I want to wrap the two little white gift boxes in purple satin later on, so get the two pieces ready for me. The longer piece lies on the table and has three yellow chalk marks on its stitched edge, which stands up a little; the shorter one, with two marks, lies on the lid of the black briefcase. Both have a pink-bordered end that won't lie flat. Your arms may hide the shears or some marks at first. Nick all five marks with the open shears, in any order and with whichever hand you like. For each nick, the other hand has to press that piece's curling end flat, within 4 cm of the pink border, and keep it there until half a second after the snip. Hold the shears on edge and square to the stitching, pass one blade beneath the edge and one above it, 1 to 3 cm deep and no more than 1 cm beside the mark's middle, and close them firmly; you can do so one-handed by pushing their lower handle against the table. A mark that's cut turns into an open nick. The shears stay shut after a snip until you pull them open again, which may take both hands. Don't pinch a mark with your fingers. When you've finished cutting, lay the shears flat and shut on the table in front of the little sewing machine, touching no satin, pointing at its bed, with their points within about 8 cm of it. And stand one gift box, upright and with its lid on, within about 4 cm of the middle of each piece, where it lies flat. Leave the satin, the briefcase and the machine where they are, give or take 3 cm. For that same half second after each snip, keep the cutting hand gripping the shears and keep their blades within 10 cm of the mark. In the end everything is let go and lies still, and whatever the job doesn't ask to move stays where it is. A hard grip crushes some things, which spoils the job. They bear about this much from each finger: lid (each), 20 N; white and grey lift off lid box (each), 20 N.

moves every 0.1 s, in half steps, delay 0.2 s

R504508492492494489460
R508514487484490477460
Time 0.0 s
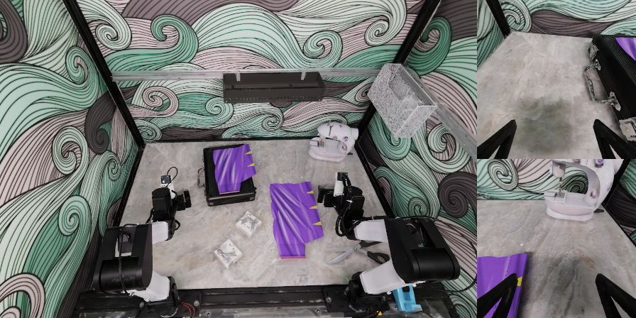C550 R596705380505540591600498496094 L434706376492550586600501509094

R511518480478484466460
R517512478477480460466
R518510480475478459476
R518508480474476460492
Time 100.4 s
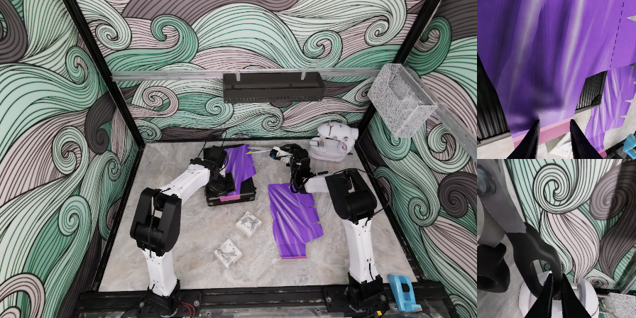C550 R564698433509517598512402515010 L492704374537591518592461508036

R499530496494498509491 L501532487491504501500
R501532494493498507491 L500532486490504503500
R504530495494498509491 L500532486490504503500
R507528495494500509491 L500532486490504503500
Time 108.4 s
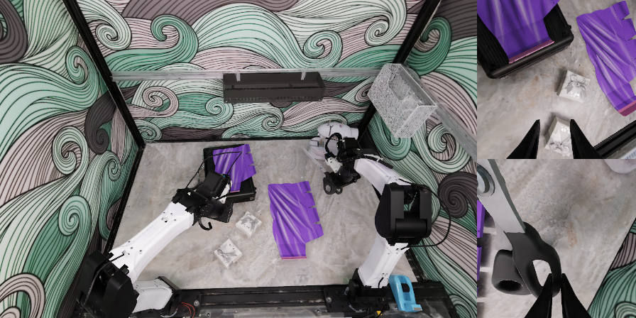C550 R606707380514597521594480527010 L489689342530588536590486458036

R497476424478540521491 L497510465517522503500
R495484435477540519491 L500510466516522501500
R495492445476542517491 L500510466516522501500
R494502460474542516491 L502510464516522501500
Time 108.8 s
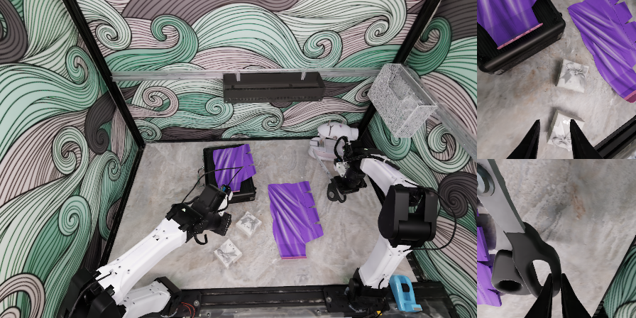C550 R607708369508599507599491508010 L488692334533586538585490449036

R496512473472544515491 L502512464516522501500
R499514488473544514491 L502512464514522502500
R500514493475544513491 L500514466512522504500
R499518506484530509491 L501514467511522502500
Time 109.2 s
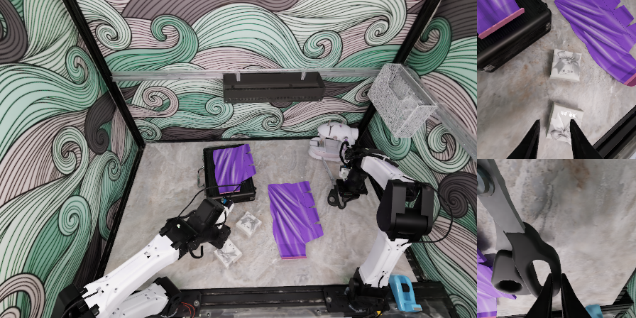C550 R608714365502600491599497485010 L488694327537584540579494439036

R494520512489516505491 L502514472510520503500
R493516517495506503491 L501512477510516503500
R493510522 L501512477508516504500
R495502523 L499514478508514504500
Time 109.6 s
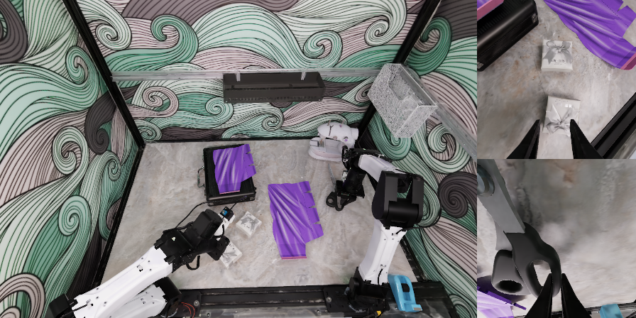C550 R609722365498598483596497472010 L488697322540583540574497433036

R494496519 L499512478508514504500
R494492512 L499508488505510504500
R493494505 L499506491505508504500
R493494500 L500506493505508504500
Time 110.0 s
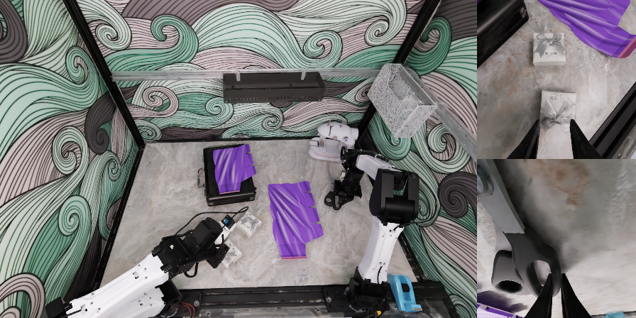C550 R609725369497599484595498470010 L488699317542582539568500427036

R493496500498494501491 L499510488505510504500
R494498499498494501491 L499508488504510502500
R493500497498494501491 L499508488504508502500
R493500497497494502491 L500506490504508502500
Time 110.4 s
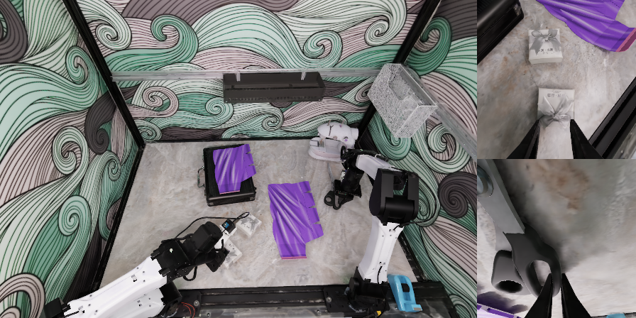C550 R609725369497599485595498470010 L487701315542582539566501425036

R493500493496494501491 L501504494502506503500
R493500493496494501491
R493500493496494501491
R494500492496494501491
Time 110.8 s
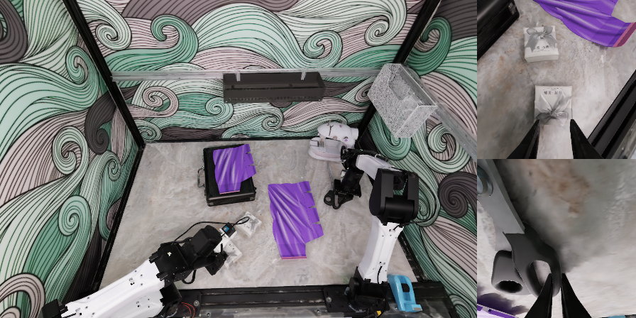C550 R609725370497599486595499470010 L488701314543581539564502424036

R494500492496494501491
R494500492496494501491
R495500493496496501491
R497500492496496501491
R497500492496496501491
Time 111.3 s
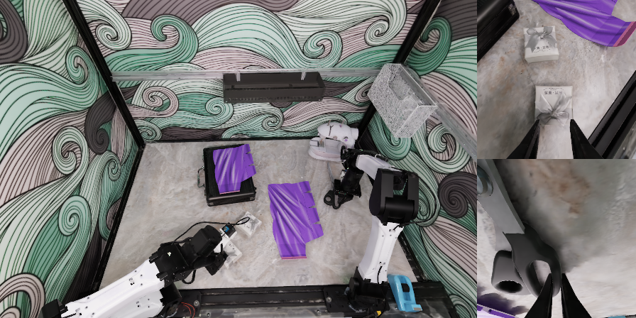C550 R609725370497599486595499470010 L487701314543582539564503423036

R497500495
R497500495
R497500495
R497500495
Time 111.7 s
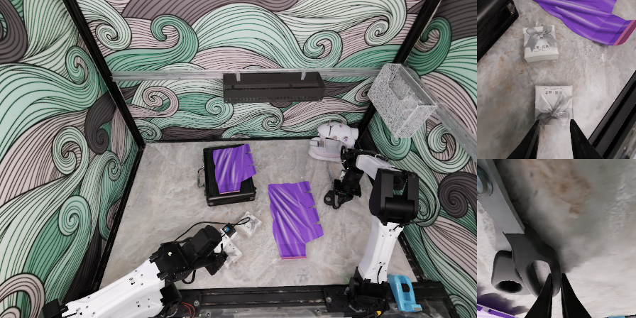C550 R609725370497599486595499470010 L487701314543582539563503423036

R497500495
R497500495
R497500495
R497500495
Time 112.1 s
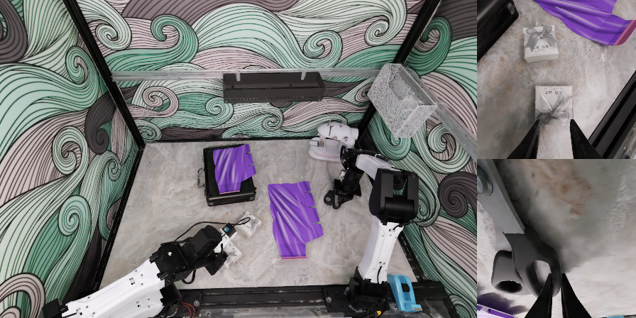C550 R609725370497599485596499471010 L487701314543582539563503423036

R497500495
R498500494
R498500494
R498500494
R498500494
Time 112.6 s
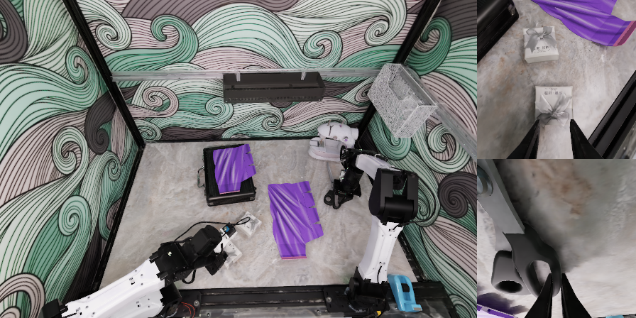C550 R609725370497599485596498471010 L488701314543582539563503423036

R498500494
R498500494498500501514 L501512504500500500540
R499500496498500501510 L503522508502500499540
R499500496498500501508 L505534511502500499539
R503496500 L504544509500500500519
R503480505 L503550508498498501510
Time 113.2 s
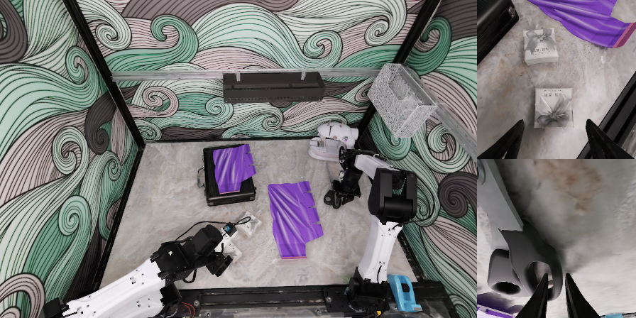C550 R608726369497599483596498472020 L488701314544581539563503423080

R505464507 L504546509
R505440511 L504544509
R507424520507504500500 L504540509
R506420523509504499500 L503534508
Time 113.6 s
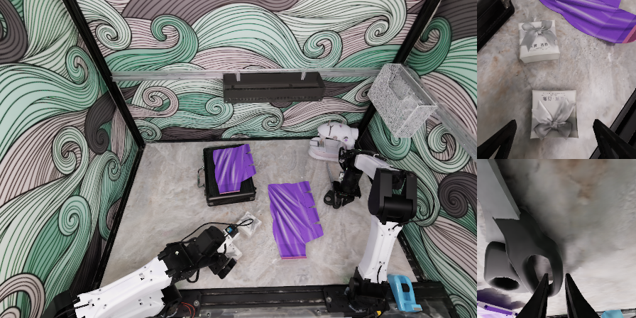C550 R608724367496598480596498473020 L489708316542582539564504423093

R506434515509504499500 L503526505
R507452510509504499500 L502530503
R507464510509504499500 L501536502
R506466515510504497500 L498540501
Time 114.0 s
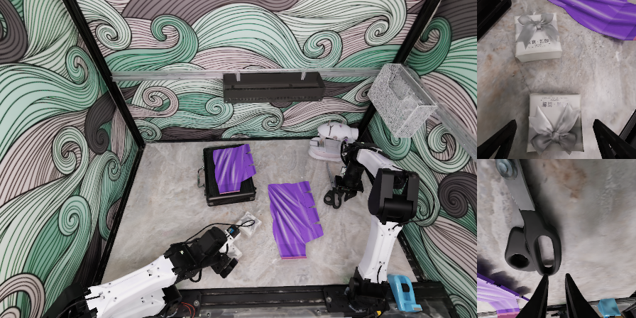C550 R608718368496598479596498473020 L491712317542582539564504423093

R508466519513504498500 L497530500
R508468521515504497500 L497524500
R508468521515504497500 L498524501
R508470521515502497500 L497530500
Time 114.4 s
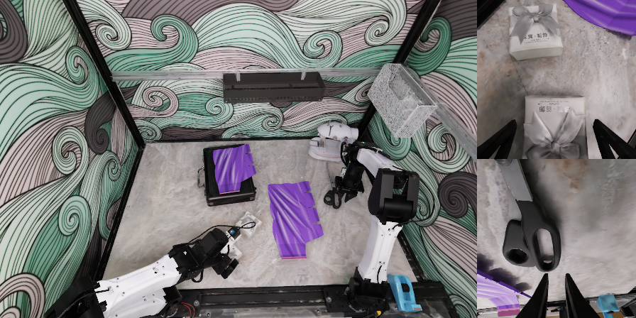C550 R608717367496597478596498473020 L491715318542582539564504423093

R507474517513502498500 L495534496
R505482511509502499500 L496532498
R503494508 L495524496
R502502506 L495518496
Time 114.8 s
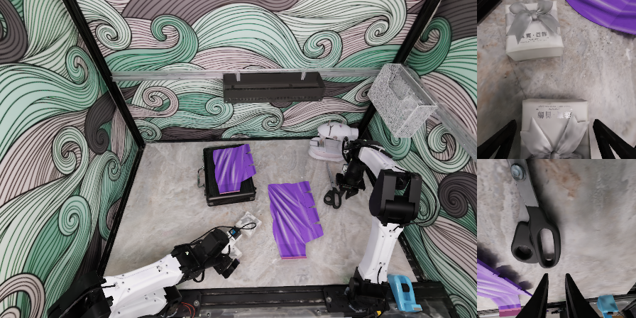C550 R608713369496598483596499473020 L492718318542582539564504423093

R501504502 L494514495
R501506502 L491516494
R501506502 L490516493
R500506500 L489518491
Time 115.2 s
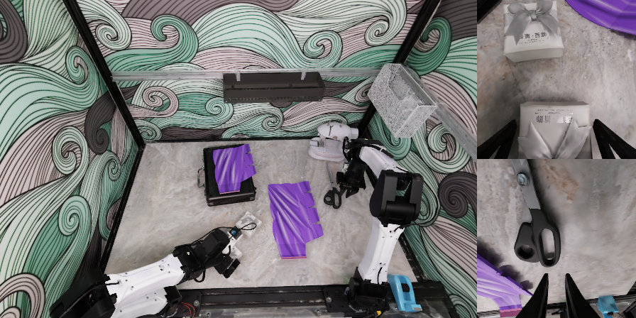C550 R608713370497599484596499472020 L492718319543581540564504423093

R499504498 L490514493
R500504497 L495506496
R500504497
R500504497
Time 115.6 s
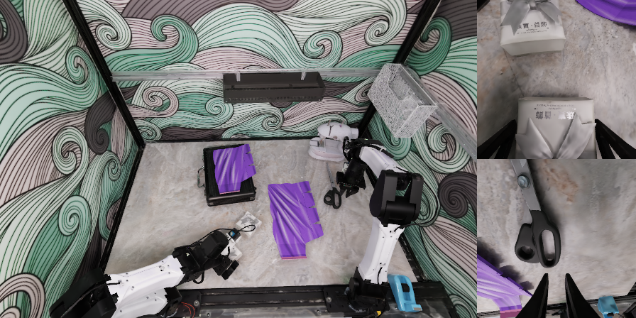C550 R608713370497599485596499472020 L491720318542582539564504423093

R499504498
R499504498 L500500500502500499495
R499504498 L500500500502500499495
R500504497 L500500500500500500494
R502504499 L501500502500500500494
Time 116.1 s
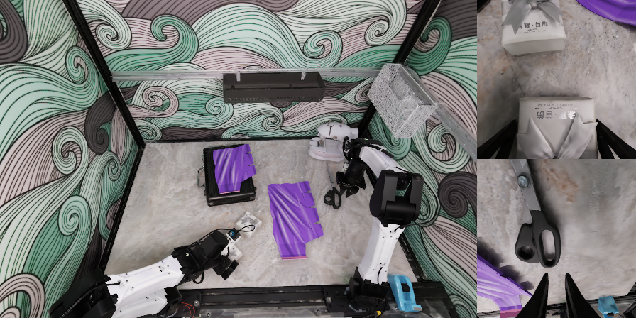C550 R608713370497599485596499472020 L491720318542582540564504423089

R499504498 L501500502500500500494
R499504498 L501500502500500500494
R499504498 L500500500500500500494
R500504497 L500500500500500500494
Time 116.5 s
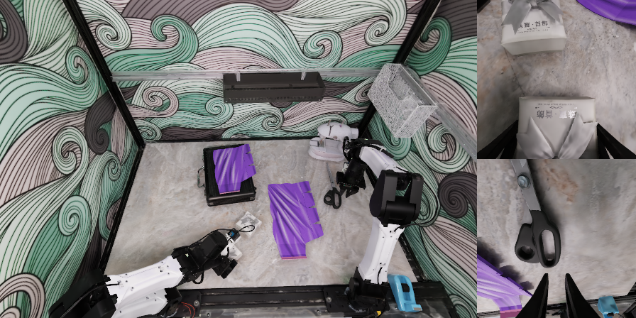C550 R608713370497599485596499472020 L491720318542581540564504423081

L500500500500500500494
L500500500500500500494
L500500500500500500494
hold
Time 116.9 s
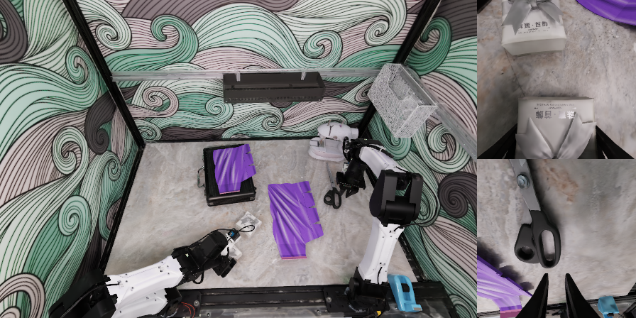C550 R608713370497599484596499472020 L491720318542581540564504423072

hold
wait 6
L500480500
L500460500
L501434504
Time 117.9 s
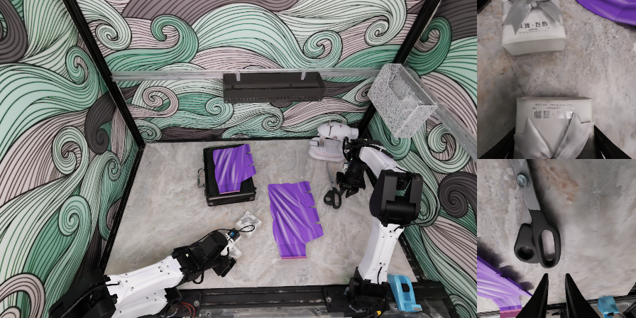C550 R608713370497599484596499472020 L491720318542581540564504423071

L505416511
L502414516
L494424516
L493454507493502505500
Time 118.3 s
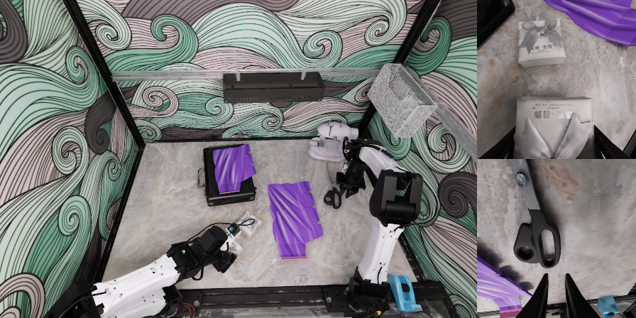C550 R608713370497599484596499472020 L492709321544580542565505424071

L495478496493504505500
L496496488495506503500
L499496491497504502500
L504492495
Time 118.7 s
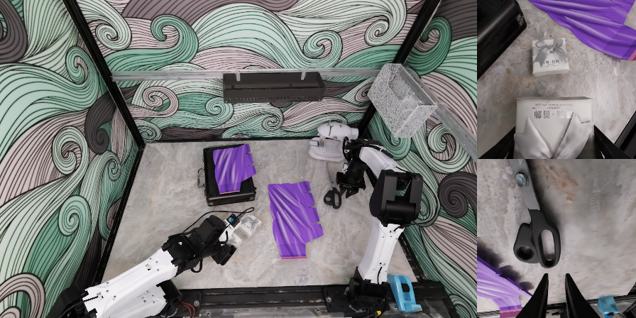C550 R608713370497599484596499472020 L490704322542581541565505424071

L505490497
L506490498
L506488501
L506490501
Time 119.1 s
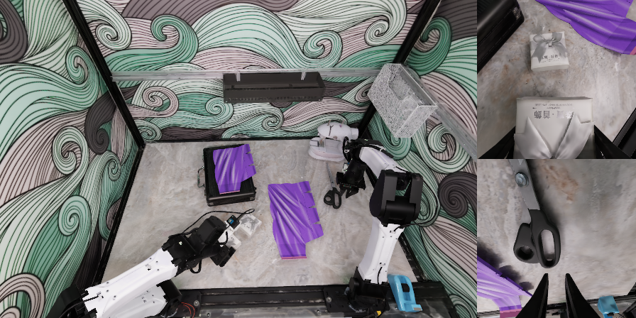C550 R608713370497599484596499472020 L490704321541582540565505424071

L503494500
hold
hold
hold
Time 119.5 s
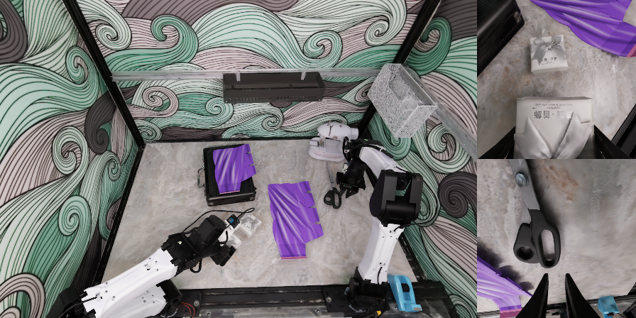C550 R608713370497599484596499472020 L491703322542582540565504424071

hold
R474492501501492502540 L503484525500492500500
R447484501503484500540 L505468548500484500500
R426478499504476502540 L507456569503476500500
R411472495505472504535 L503456576503472500500
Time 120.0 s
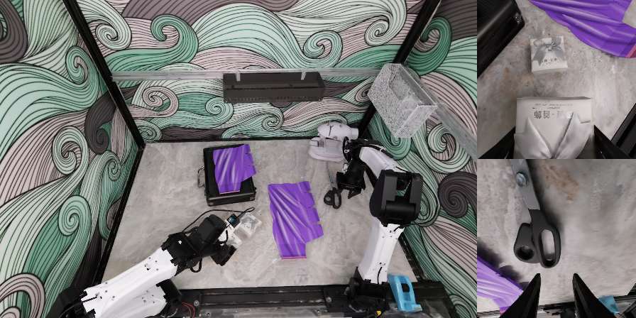C550 R607713370497599484596499473058 L491700324542581541566504425071

R412464494508472504525 L496464577502470503500
R419458494511472502509 L491466580501468504500
R421456492511472502500 L489468581501468504500
R419460494511470502500 L489470581501468504500
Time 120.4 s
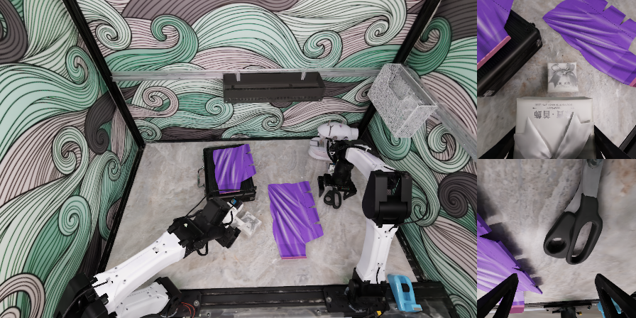C550 R594713369498598483599500487092 L494692336538580546574504433071

R420466491511472502500 L486474581501468504500
R420468488512472504500 L486476581498466504500
R421468490514472502500 L485480582498466504500
R419468494515472504500 L484482585498466504500
